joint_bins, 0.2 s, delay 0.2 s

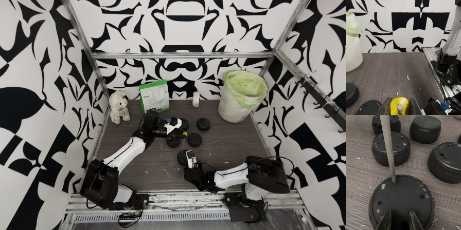R joints 76 94 30 19 49 35, 201 -13 57, 84 27 -48, 32 -95 2, 22. L joints -25 80 53 7 65 20, 252 17 267, -5 -99 -15, -100 5 -1, 22. Camera -129 98 898, 63 -3 -78, -2 -100 2

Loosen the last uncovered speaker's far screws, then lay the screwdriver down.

128 128 128 128 128 128 59 129 128 126 129 117 128 0
